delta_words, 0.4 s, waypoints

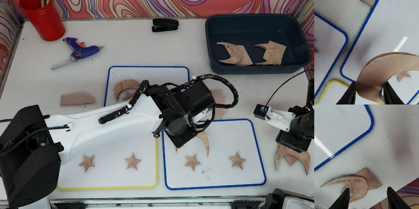R 364 638 228, 10 97 22, 47 -24 85, 57. L 63 642 229, 21 97 14, 55 1 -84, 41. Camera 718, -1 89 45, 100 1 0

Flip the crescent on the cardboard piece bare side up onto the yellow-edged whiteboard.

R right 26 down 15 near 19 tipnear 11 ccw 12 tipright 6 open 1 L left 5 down 18 near 20 tipnear 7 ccw 5 tipleft 8 close 11
